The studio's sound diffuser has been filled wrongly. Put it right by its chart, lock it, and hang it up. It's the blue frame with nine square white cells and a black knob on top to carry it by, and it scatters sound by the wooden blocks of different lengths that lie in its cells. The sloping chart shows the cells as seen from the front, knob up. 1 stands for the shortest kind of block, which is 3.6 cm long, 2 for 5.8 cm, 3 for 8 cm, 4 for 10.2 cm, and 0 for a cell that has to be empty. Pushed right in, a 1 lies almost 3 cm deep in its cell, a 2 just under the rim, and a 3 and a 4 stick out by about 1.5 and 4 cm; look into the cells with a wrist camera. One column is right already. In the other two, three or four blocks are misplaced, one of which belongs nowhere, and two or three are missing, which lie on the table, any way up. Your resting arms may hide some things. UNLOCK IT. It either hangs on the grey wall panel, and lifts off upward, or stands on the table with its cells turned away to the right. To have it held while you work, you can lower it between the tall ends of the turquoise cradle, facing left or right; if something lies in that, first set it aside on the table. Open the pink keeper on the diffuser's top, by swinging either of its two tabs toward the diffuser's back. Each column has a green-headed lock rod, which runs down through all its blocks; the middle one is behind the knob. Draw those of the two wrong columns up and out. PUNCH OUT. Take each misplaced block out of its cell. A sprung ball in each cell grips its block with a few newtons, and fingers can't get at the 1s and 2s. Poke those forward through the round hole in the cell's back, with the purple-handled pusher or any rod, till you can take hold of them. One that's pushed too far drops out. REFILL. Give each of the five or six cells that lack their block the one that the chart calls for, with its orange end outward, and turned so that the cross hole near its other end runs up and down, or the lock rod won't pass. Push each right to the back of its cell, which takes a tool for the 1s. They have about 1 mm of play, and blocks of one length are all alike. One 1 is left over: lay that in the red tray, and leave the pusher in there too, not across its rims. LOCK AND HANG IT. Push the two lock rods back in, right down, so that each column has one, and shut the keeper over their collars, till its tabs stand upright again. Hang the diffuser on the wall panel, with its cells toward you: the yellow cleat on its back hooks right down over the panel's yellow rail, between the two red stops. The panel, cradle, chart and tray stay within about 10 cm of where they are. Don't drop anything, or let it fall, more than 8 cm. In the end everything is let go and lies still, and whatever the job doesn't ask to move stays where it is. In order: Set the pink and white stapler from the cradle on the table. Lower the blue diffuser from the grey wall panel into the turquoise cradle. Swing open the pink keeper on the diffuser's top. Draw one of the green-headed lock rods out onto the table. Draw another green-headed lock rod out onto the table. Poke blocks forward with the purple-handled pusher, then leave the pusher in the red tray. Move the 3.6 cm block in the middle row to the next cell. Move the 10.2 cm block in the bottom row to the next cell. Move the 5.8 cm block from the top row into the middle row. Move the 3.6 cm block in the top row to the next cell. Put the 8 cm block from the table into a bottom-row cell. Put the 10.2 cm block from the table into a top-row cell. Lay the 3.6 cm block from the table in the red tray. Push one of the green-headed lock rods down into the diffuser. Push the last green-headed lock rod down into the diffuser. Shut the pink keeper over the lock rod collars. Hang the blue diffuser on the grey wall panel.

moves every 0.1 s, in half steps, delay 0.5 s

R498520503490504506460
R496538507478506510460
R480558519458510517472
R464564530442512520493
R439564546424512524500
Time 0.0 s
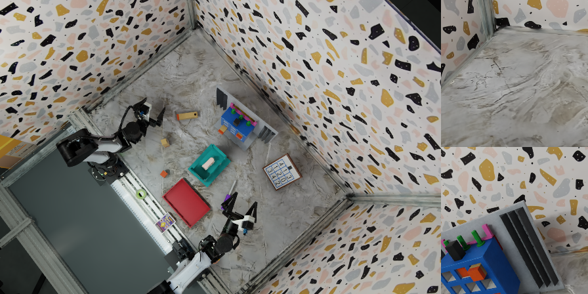C581 R527808250543495590583543463093 L424848359544518588588507454094

R427574551409514526500
R417592552397514531500
R418612547388514535500
R417618536386516534500
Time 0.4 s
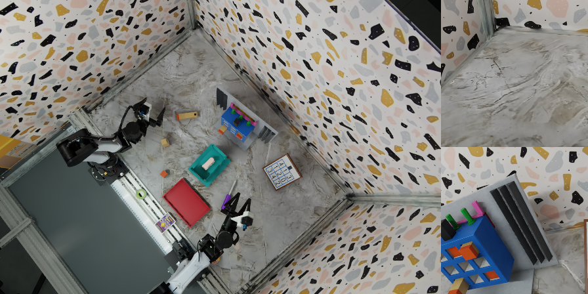C581 R522816254542513590579544457048 L424848359544518588588507454094

R418608527388514530500
R426586520403512525500
R435568516416510521500
R451550504434510515500
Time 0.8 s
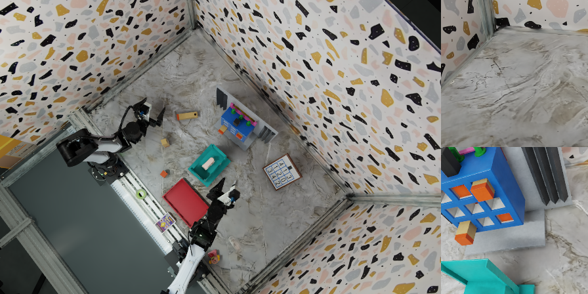C581 R506822270533554578577533445048 L424848359544518588588507454094

R462536501447508511500
R474522492462506506500
R483514493473504503500
R490510490480504502500
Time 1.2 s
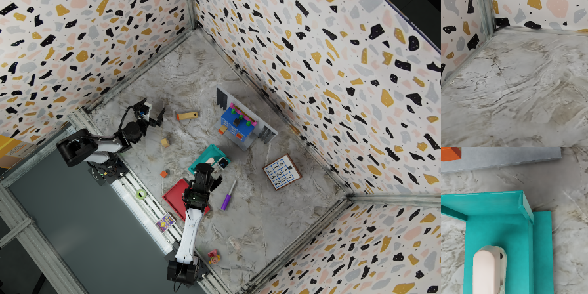C581 R492836284521588543573515434048 L424848359544518588588507454094

R492506493486502501500
R494506494488502500500
R495504493491502499500
R495504493493502500500
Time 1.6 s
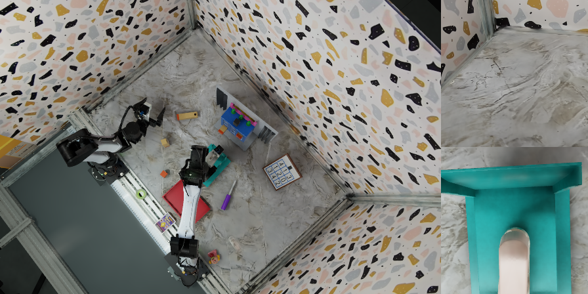C581 R487840288518595526572506431048 L424848359544518588588507454094

R495504493494502499500
R497502494
R497502494
R499502495
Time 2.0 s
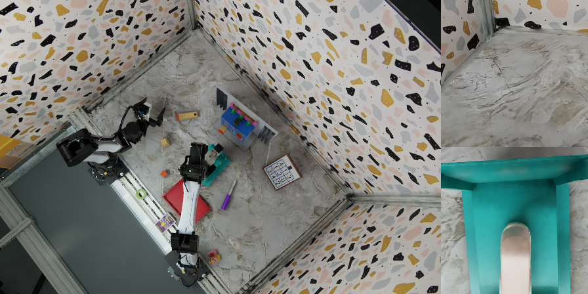C581 R486840288517596522571504430048 L424848359544518588588507454094

R502502497
R504502498
hold
hold
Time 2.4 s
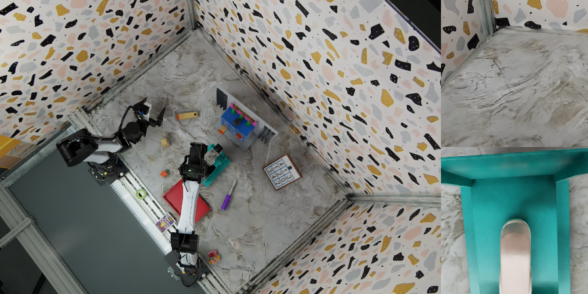C581 R486840288517596521571503430048 L424848359544518588588507454094

hold
hold
hold
hold
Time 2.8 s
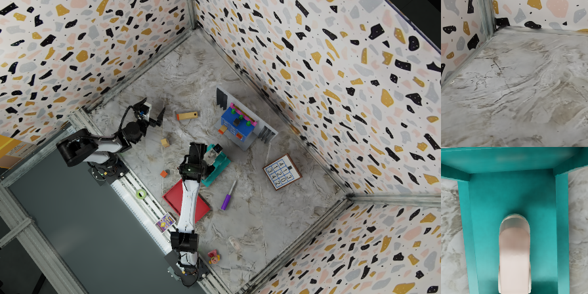C581 R486841287517597519571502429048 L424848359544518588588507454094

R504508509503498499500
R507518516504498500500
R512542519
R517566519
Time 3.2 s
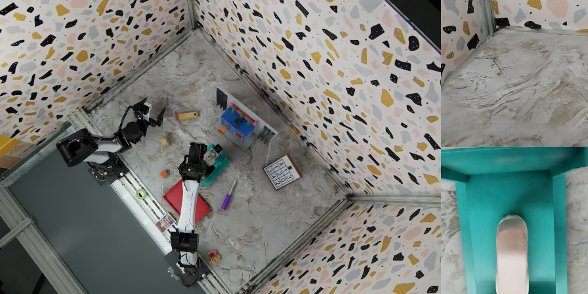C581 R486841287518597519571501429048 L424848359544518588588507454094

R515578513
R518574513
R516554512500498500500
R513540510
R509528508
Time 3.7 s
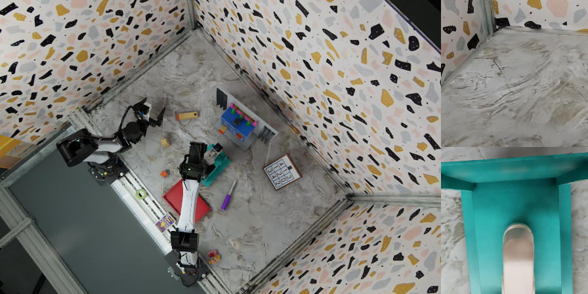C581 R486844289518596521571502430048 L424848359544518588588507454094

R509526501
R508520498
R507518495
R507516495
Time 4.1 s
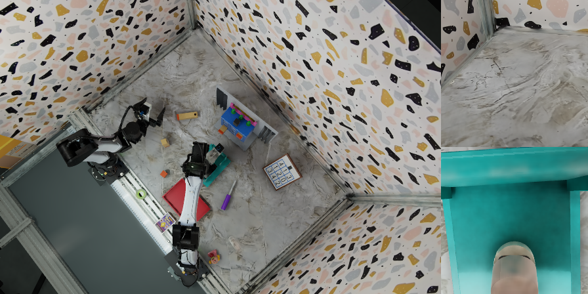C581 R488853290518596520571501429048 L424848359544518588588507454094

R506516494
R507514495
R506514494
R506512494
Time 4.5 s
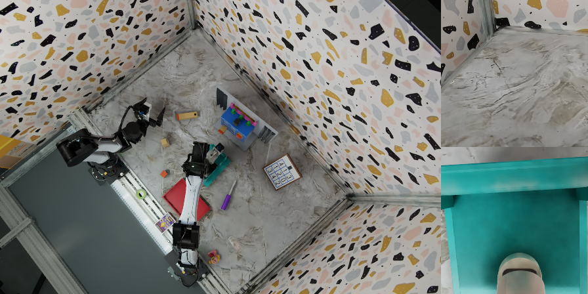C581 R488854291518596521571502430048 L424848359544518588588507454094

R502508497
hold
hold
hold
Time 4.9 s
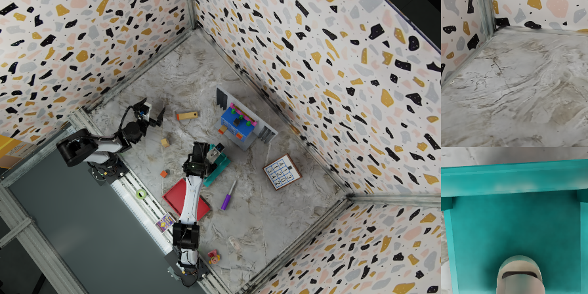C581 R489855290518596521571502430048 L424848359544518588588507454094

hold
hold
R498500499499500502460
R498500499499500502460
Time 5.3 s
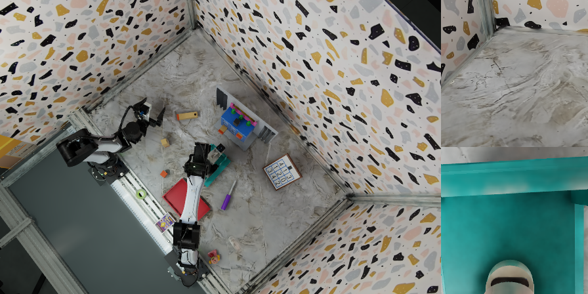C581 R489856290518596520571501430048 L424848359544518588588507454094

R498500499499500502470
R498500499499500502479
R500500500500500500479
R500500500500500500479
hold
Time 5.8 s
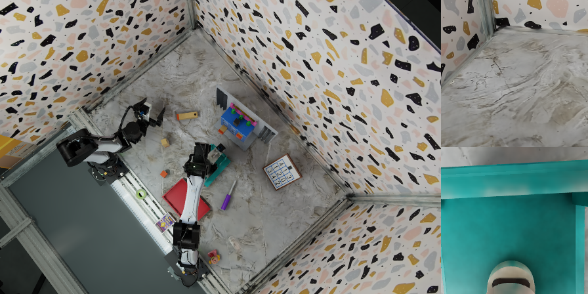C581 R489856290518596520572501430022 L424848359544518588588507454094

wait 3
R494488494497500501490
R488474489
R487458486
R488444489502498501490
R507436479505498499490
R522432469510498499490
R536432461511494497490
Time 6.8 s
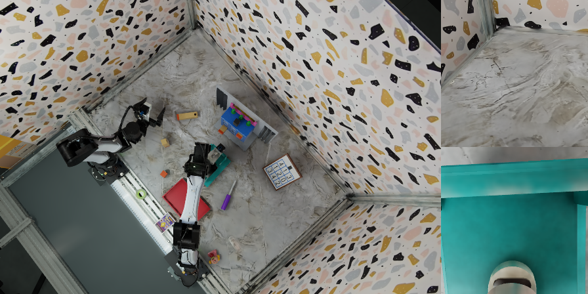C581 R489856290518597519572501430022 L424848359544518588588507454094

R548436456511494497490
R558458475509488496490
R561480494509482496490
R584506514509472496490
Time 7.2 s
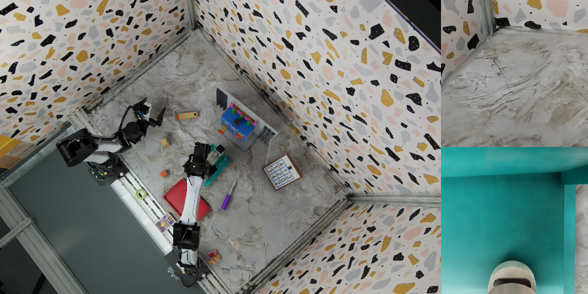C581 R489853287516597516572499431022 L424848359544518588588507454094

R608524529509466496490
R626540538507464495490
R631552545505464496490
R615542549509466496490
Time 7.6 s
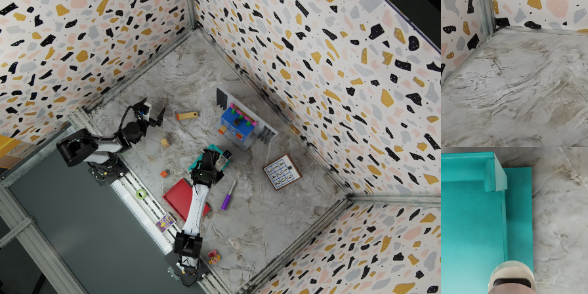C581 R498849281516597518574500432022 L424848359544518588588507454094

R600524550513470494490
R571514545515476495490
R552514541513482494490
R527522534512488495490
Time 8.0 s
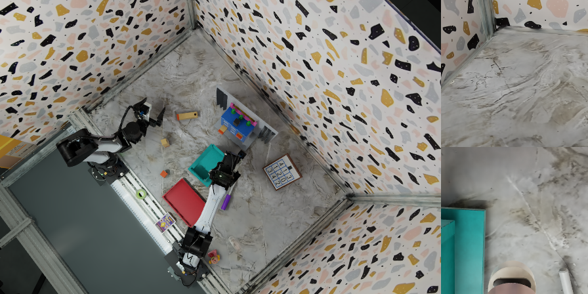C581 R518858281513598518580500440022 L424848359544518588588507454094

R514528529510492494490
R505524524509496496490
R502524517506498497490
R501522514505498499490
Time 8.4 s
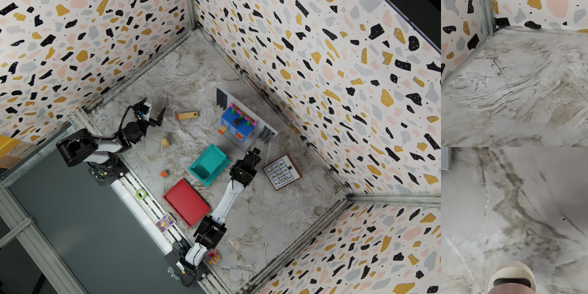C581 R532865285511597520586501448022 L424848359544518588588507454094

R500520512
R499516511
R499514511
R500508512
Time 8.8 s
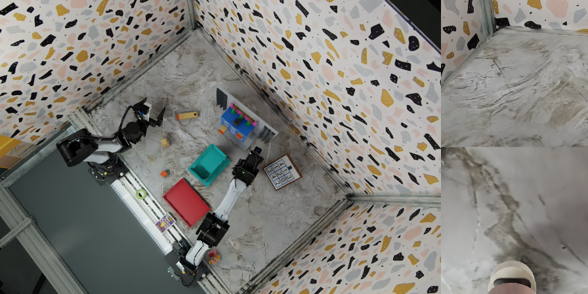C581 R533869286511597522587501450022 L424848359544518588588507454094

R500504512
R500502512
R499502511
R499500511
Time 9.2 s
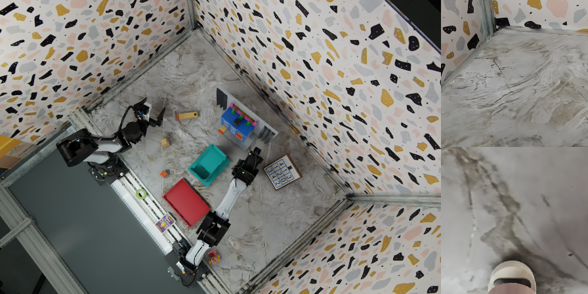C581 R533872286511597522587501450022 L424848359544518588588507454094

R498502508
R498502508
R499500506
R500498504
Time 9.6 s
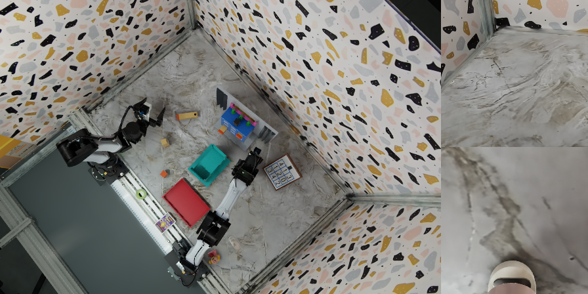C581 R533873286512597523587501450022 L424848359544518588588507454094

hold
hold
hold
hold
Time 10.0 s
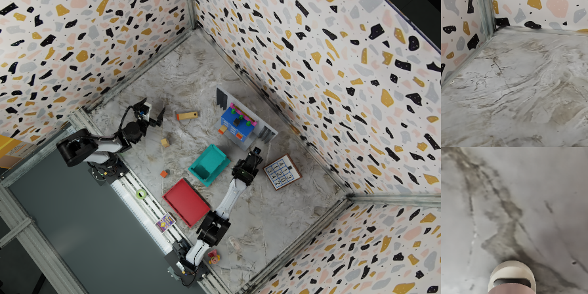C581 R533873287512596524587502451022 L424848359544518588588507454094

R500498500500500500527
R500498500500500500527
R500498500500500500522
hold
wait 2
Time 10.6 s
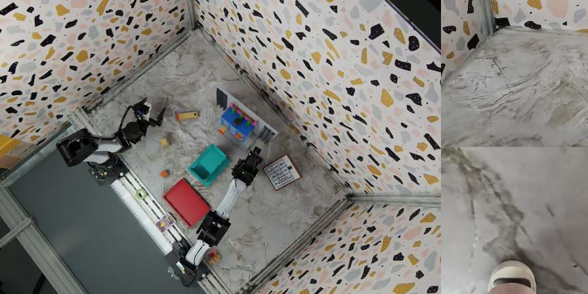C581 R533873287512596525587502451024 L424848359544518588588507454094

R496488495496500502500 L507500495499498502460
R494476490494500503500 L514502487496496502460
R496442491 L547490470495496504473
R497414494497500501500 L576472460496496500494
R497402498505496499480 L610450445498498496500
